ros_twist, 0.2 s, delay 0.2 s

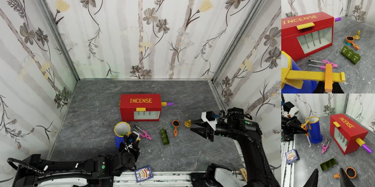R 196 -197 248, 32 88 -35, 94 -35 -1, 35. L 160 81 153, 80 -48 -36, -52 -86 -1, 12. Camera -123 75 891, 63 -2 -77, -1 -100 1

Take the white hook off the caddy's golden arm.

right_twist: {linear: {x: 0.000, y: 0.000, z: 0.000}, angular: {x: 0.00, y: 0.00, z: 0.00}}
right_gripper: {position: 0.036}
left_twist: {linear: {x: -0.004, y: -0.007, z: 0.003}, angular: {x: 0.01, y: 0.01, z: -0.01}}
left_gripper: {position: 0.000}
